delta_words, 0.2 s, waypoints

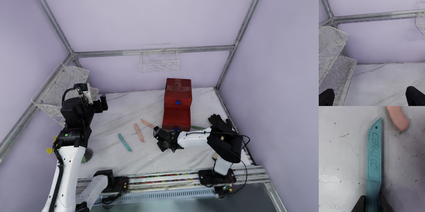R 5 827 351, -27 88 38, 79 -2 61, 16. L -330 452 430, -15 21 97, 99 7 13, 90. Camera 847, -1 78 63, 100 2 0

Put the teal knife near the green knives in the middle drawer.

R right 6 up 68 near 4 tipaway 2 cw 1 close 16 L tipaway 0
